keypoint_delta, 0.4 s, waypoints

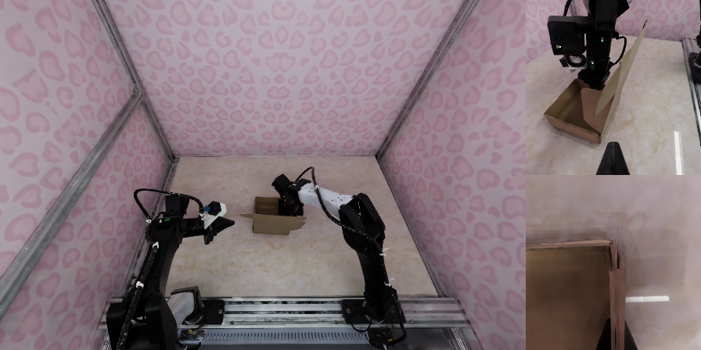R 114 862 481, -2 99 16, 100 3 -4, 6. L -107 676 344, 89 35 28, 30 0 -95, 0. Camera 892, 0 77 63, 100 0 0

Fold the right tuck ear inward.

R500500500504500500495499500 L499498502500500502500499502
